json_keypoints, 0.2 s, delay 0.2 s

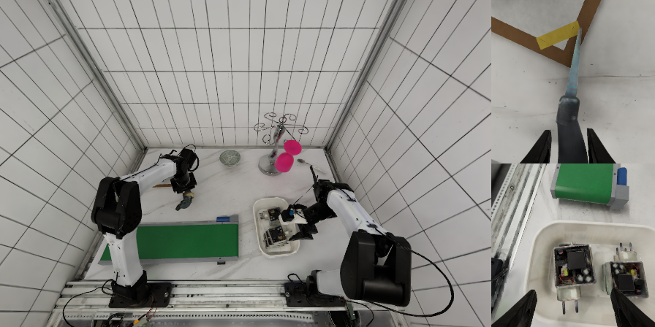R 196 -226 126, -12 64 -76, 98 17 -1, 78. L 412 224 58, 16 15 -98, 44 -89 -7, 33. Camera -54 -65 800, 65 0 -76, 0 -100 0
{"right": {"points": [210.7, -302.5, 218.0, 148.4, -234.7, 126.9, 244.6, -217.8, 126.0]}, "left": {"points": [393.1, 206.0, 175.0, 423.5, 200.3, 56.1, 399.9, 247.8, 59.6]}}

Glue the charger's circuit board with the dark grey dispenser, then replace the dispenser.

{"right": {"points": [210.7, -302.6, 218.0, 148.4, -234.7, 126.9, 244.5, -217.8, 126.0]}, "left": {"points": [370.4, 137.0, 180.7, 421.8, 144.0, 70.7, 402.6, 177.4, 70.6]}}
